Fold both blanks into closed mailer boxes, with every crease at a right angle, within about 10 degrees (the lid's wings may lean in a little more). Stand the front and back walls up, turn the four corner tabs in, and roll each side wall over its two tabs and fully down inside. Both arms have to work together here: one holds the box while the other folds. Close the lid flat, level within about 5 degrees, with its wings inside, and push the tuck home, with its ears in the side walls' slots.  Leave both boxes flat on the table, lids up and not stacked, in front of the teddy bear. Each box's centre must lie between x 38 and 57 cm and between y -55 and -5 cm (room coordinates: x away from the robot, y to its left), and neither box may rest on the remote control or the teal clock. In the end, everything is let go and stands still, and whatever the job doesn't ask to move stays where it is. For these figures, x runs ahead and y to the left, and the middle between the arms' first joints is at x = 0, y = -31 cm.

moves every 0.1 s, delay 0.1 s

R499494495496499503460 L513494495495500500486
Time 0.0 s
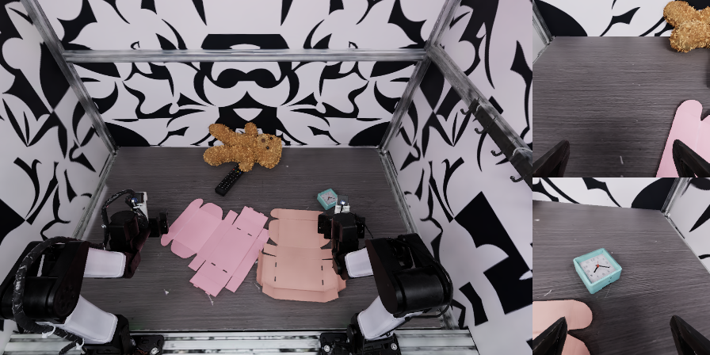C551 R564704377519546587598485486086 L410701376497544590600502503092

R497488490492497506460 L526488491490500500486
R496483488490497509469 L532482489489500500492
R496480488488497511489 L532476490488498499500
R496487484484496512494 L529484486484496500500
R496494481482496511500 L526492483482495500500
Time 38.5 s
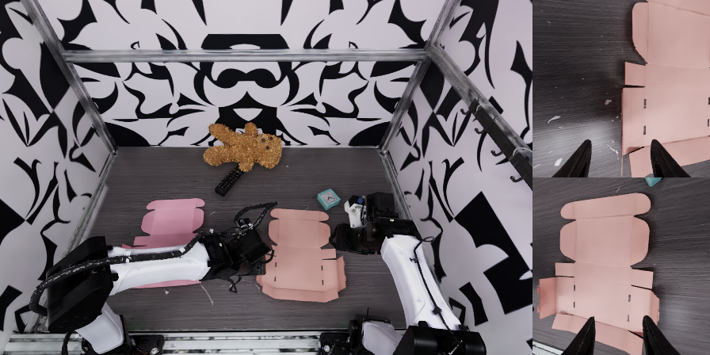C551 R553688345468588535594534500044 L497701335527588539596473494055

L501518496499500505490
L498526494499500505494
L499528495499500503500
L498522495
L497521495
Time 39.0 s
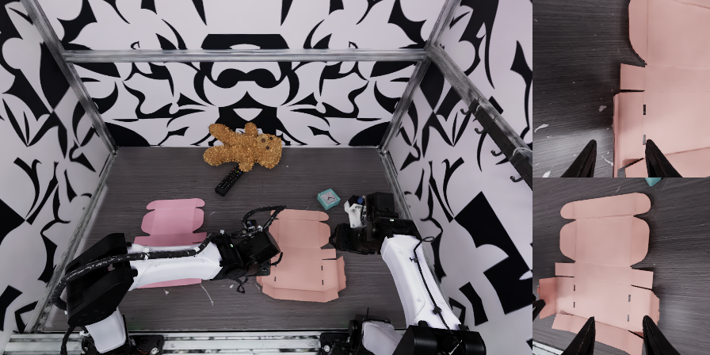C551 R553688345468588535594534500044 L499707335524589539597477494046

L498519495
L498520494
L496520493
L495515493
L494511494
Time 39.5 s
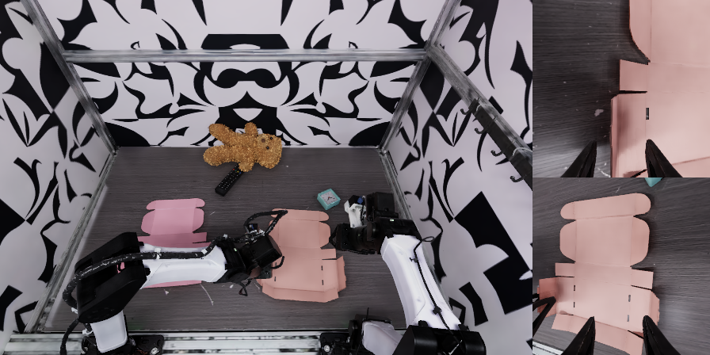C551 R553688345468588535594534500044 L500711335524589540597476494046

L493511495499500502464
L492513494499500503464
L491515494498500503481
L491516494498500503500
L491516493498500503500
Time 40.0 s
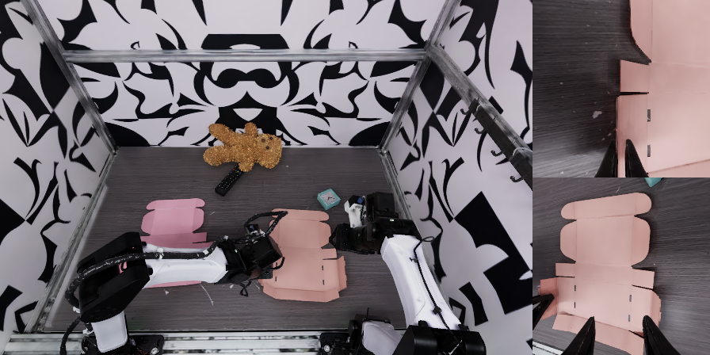C551 R553688345468588535594534500044 L501712336525588540597476494010

L491516494498500503500
L491514494498500503491
L491513494498500502491
L491511494
L491510494
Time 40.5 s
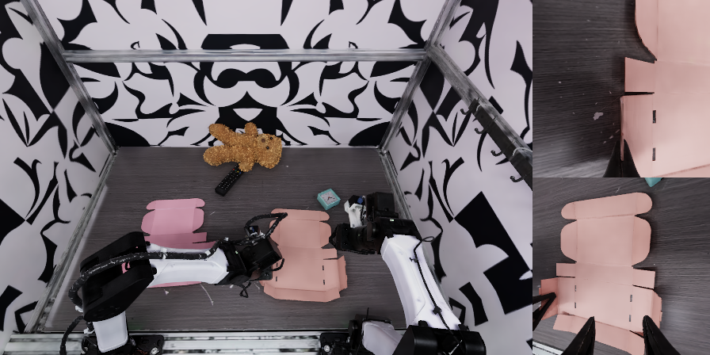C551 R553688345468588535594534500044 L500714336525588540597476494001

L491509494498500503500
L491509494498500503500
L492509494498500503500
L491509494498500503500
L491509494498500503500
L492509494498500503500
L491509494498500503500
L491509494498500503500
L491509494498500503500
L491509494498500503500
L491509494498500503500
L492508494
L494506495
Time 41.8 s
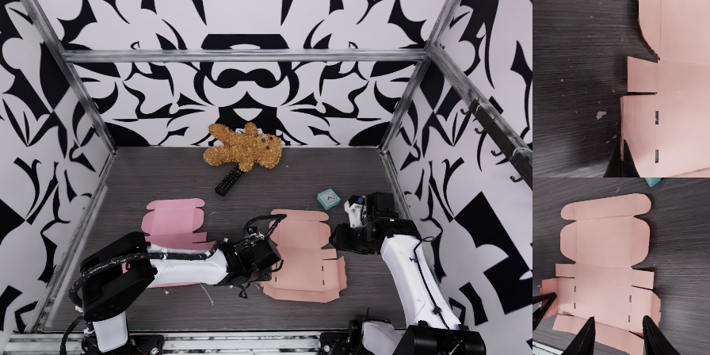C551 R553688345468588535594534500044 L499715335523589539597477494000

L497504497
L498503497
L498503497
L498503497
L498503497
L498503497
L498502497
L498502498
L498502498
L498502498
L498502498
L498501498
L498501498
L498501498
L499501499
L486501503
L474501507500498500500
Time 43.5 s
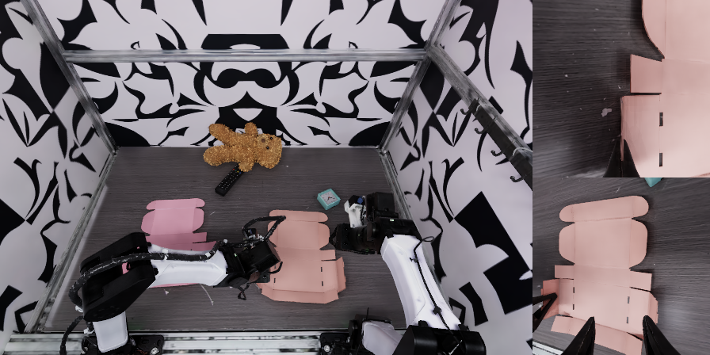C551 R553688345468588535594534500044 L498716334523589539597478495000

L465499511
L459496514499497500500
L463495521499497501500
L469495526500498500500
L474495529500499500500
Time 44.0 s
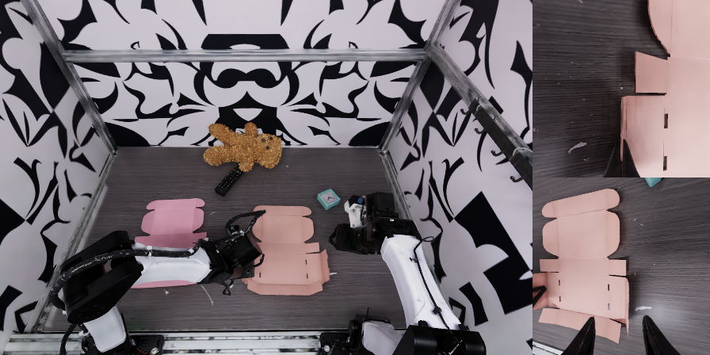C551 R553688345468588535594534500044 L485717340520589540598478501001

L474495530500499500500
R491504501497508502508 L483493521493501499500
R482509503493515503508 L492490512486502499500
R476513504490522504500 L500488505480504498500
R476517505488527504500 L504488503477504498500
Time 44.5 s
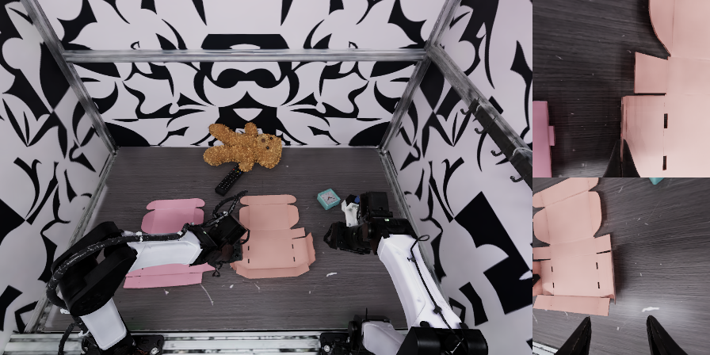C551 R547688345468588534593537493052 L477715349518593533597479508001

R481518505488529504500 L503490499476504498500
R485517505490528503500 L501492496478504498500
R490515504492526502500 L500493493480504499500
R496511503494519501500 L500494492485504499500
R498510502495516500500 L500494493487504499500
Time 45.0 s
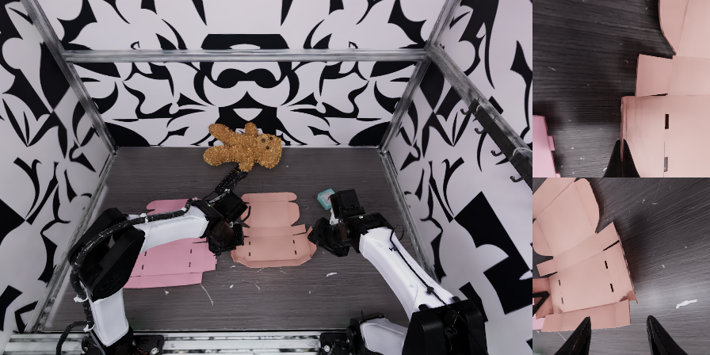C551 R539693347472591531585539465052 L478713351518598512597480512001

R498510501495514500500 L500494494488503498500
R495509501496512500500 L501493497489503498500
R495508501497511500500 L501494497489502498500
R496507502497510500500 L501494498490502498500
R496507502497510500500 L501494498490502498500
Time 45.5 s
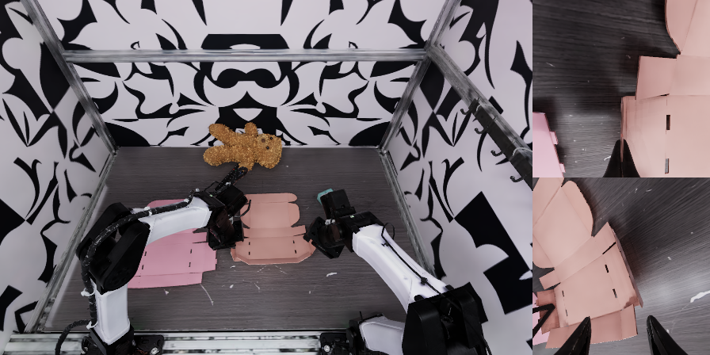C551 R536695347473592529579538452052 L478712351518598502597482514000

R498506502497509499500 L501495498491502497500
R499503502499506499500 L501495497493502497500
R501501502500504498500 L501496497495502497500
R502500503501503498500 L502496498496502498500
R502500502501502498500 L502496498496502498500
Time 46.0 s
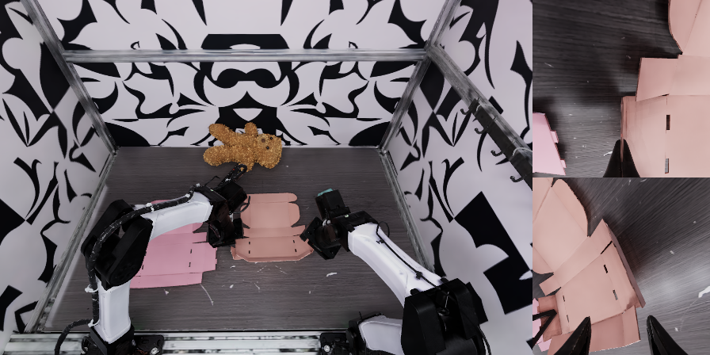C551 R535697347474593528575537446052 L478712352519598498597482514000

R502500502 L502496498497502498500
R502500502 L502496498497502497500
R502500502 L502496498497502497500
R502500502 L502496498497502497500
R502500502 L502496498497502498500
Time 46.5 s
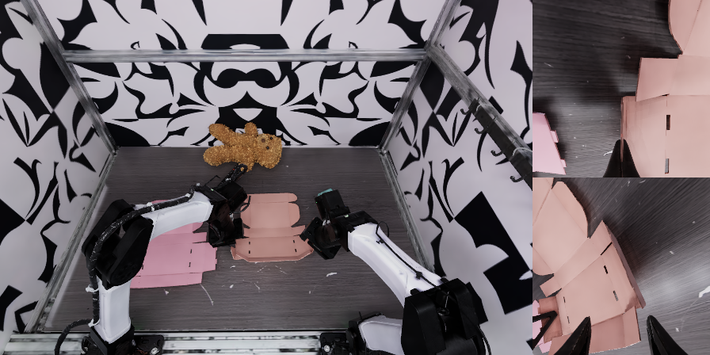C551 R535697348475593528575537446052 L478712352519598497597482514000

R502500501 L502496498497502498500
L501496498497502498500
L502496498497502498500
L502496498497502498500
L502496498497501498500
L502496498497501498500
L502496498497501498500
L502496498497501498500
L502496498497501498500
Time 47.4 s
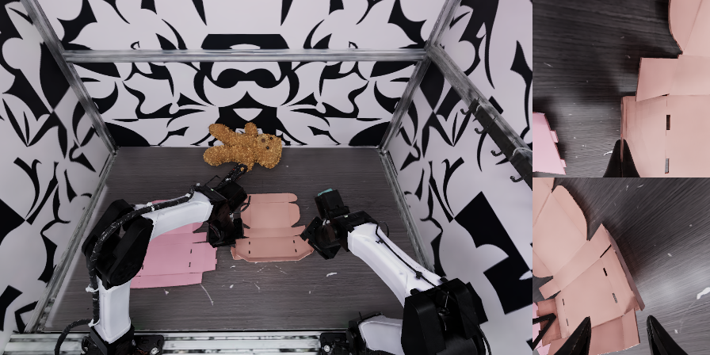C551 R535697348476593529575536445052 L478712351519598497597482514000

L501497498497501498500
L501497499498501498500
L501497500
L501498501
L501498501
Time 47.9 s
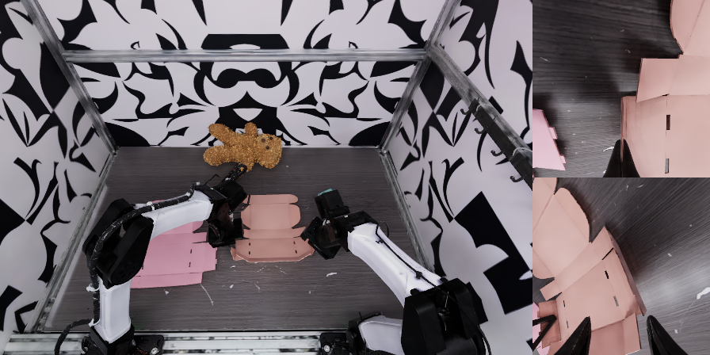C551 R535697348476593529575536445052 L478712350520598494597481514000

L501498502
L501498502
L501498502
L501498503
L501498503
R500503495499500500500 L501498503
R500506490498500500500 L501498503
R500509486497499500500 L501498503
R501512481496499500500 L501498503
R502514478495500500500 L501499502
R501514477495500500500
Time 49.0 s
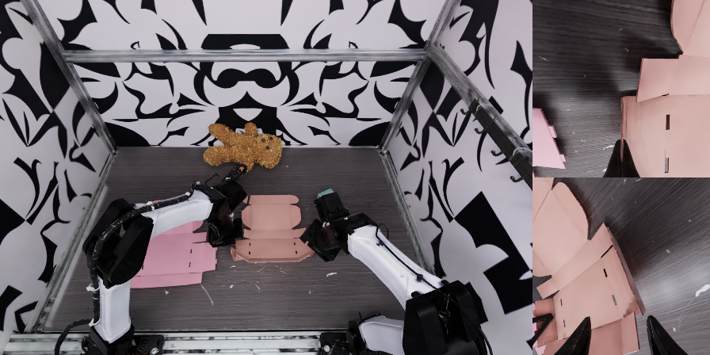C551 R535698345476593527576536446052 L478711351521598494597480514000

R501511482495500500500
R501509486496500500500
R501508489496500500500
R502508490496500500500
R495508490496500500500
R488507490496500500500
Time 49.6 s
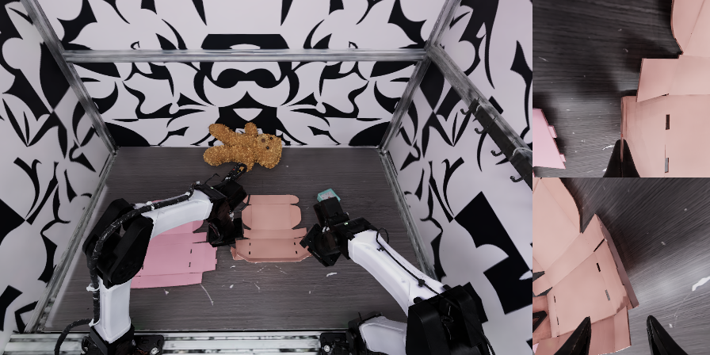C551 R534699343475593526576535446052 L478711351521598494597480514000

R483507490497500499500
R482507493497501499500
R489505497498502499500
R496503500499503500500
R496501502500499497500
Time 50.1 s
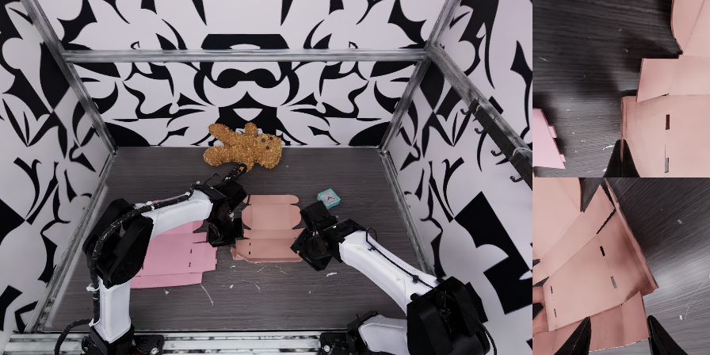C551 R529700340476594523577534446052 L478711351521598494597480514000

R492501502500494495500
R488501501500490493500
R490502499499489492500
R495503497499492493500
R501504496498495495500
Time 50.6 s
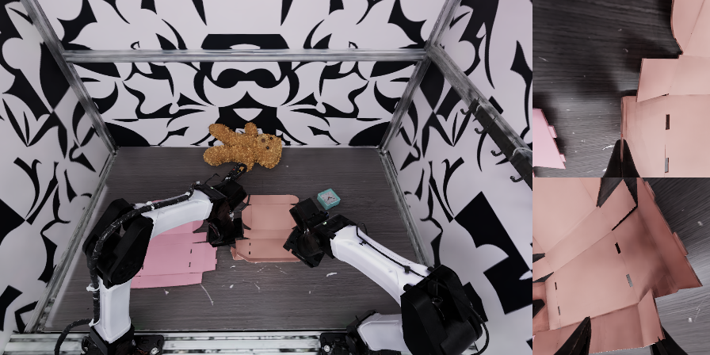C551 R523700342478595523583531454052 L478711351521598494597480514000

R504504495498497496500
R505503497498494494482
R505502499498490491482
R504501500498486490490
R504501500498484489500
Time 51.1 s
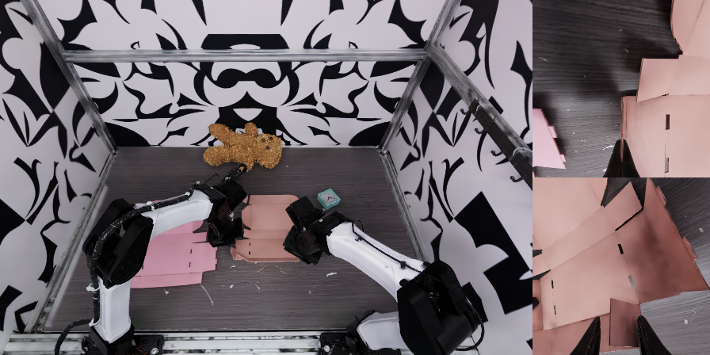C551 R523699343481596522588527460034 L478711351520598494597481514000

R506502498498483488500
R507503497498482487500
R508504495498482487500
R508504494497481487500
R509505493497481486500
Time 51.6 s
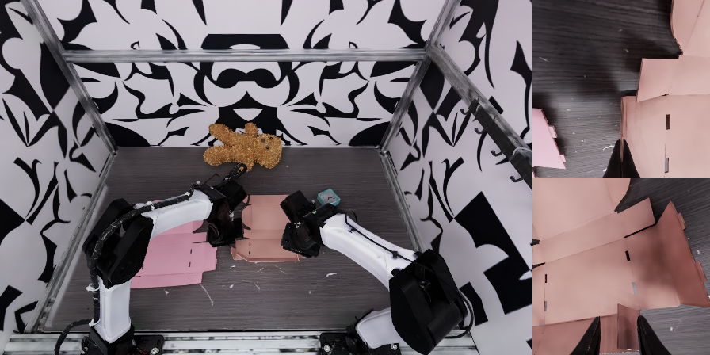C551 R523698344488597520597516480034 L478711351520598494597481514000

R509505493497481486500
R509505492498481486500
R510505492498482486500
R509505493497486489500
R508504494497491492500
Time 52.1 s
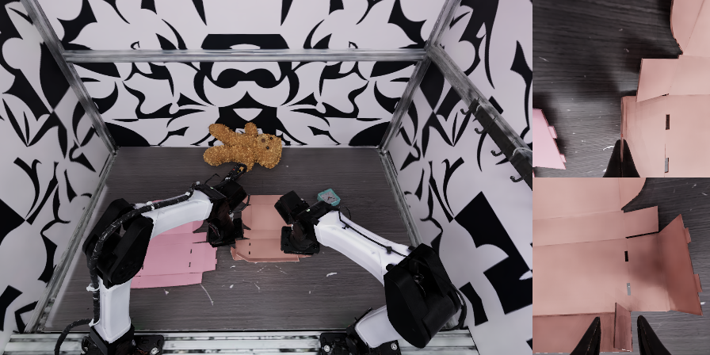C551 R524699344496598519600505499034 L478711351520598494597481514000

R508504494497495494500
R507504494497497496500
R506504494497498496500
R506504494497499497500
R506504494497499497500
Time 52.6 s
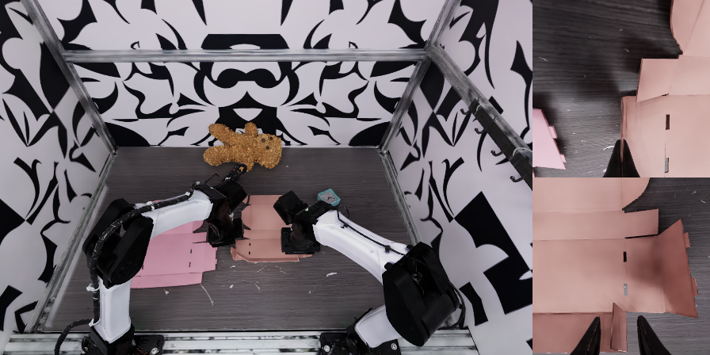C551 R525699344497598519600503502034 L478711351520598494597481514000

R505504494497499497500
R505504494497499497500
R505504494497499497500
R505504494497499497500
R506504494497499497500
R505504495497499497500
R504503496498500497500
R503503496
R503502497
